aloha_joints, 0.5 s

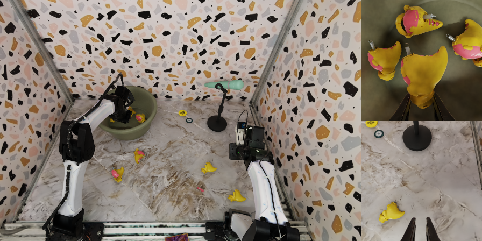R joints -12 61 49 -42 -7 -9, 284 -344 165, 62 0 -79, 0 -100 0, 14. L joints -14 135 119 -54 -11 2, 532 207 72, 38 11 -92, -20 -96 -20, 29. Camera -161 -72 876, 65 -4 -76, -2 -100 3
[-0.248, 2.360, 2.083, -0.947, -0.200, 0.040, 0.31, -0.201, 1.063, 0.862, -0.727, -0.123, -0.159, 0.15]

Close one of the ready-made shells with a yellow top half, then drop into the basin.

[-0.230, 2.392, 2.065, -0.844, -0.206, 0.023, 0.00, -0.201, 1.057, 0.859, -0.718, -0.127, -0.158, 0.15]
